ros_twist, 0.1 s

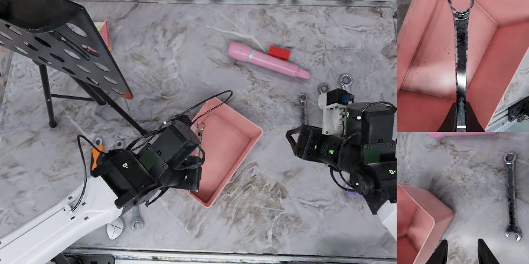R 315 -212 119, 47 36 -81, -3 -90 -43, 35. L 232 19 98, 13 -41 -90, -11 -91 40, 12. Camera 149 0 755, 26 2 -97, 3 -100 -1

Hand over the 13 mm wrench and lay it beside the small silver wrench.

right_twist: {linear: {x: -0.110, y: 0.146, z: 0.080}, angular: {x: 1.22, y: -0.24, z: -0.08}}
right_gripper: {position: 0.038}
left_twist: {linear: {x: -0.031, y: 0.013, z: 0.007}, angular: {x: -1.19, y: 0.16, z: 0.32}}
left_gripper: {position: 0.000}
